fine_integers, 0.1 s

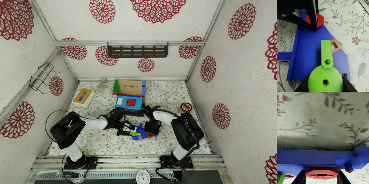R 178 -148 30, -22 11 -97, -28 -96 -5, 42. L 188 -15 38, -15 -72 -67, -95 29 -11, 43. Camera -130 -64 879, 64 0 -77, -1 -100 0
17806,-14817,2972,-30096,4148,3576,4178,18796,-1532,3761,14055,-19911,7385,4302

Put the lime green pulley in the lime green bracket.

17610,-15640,1775,-30553,4101,3682,0,18638,-1624,3573,14083,-19856,7279,0
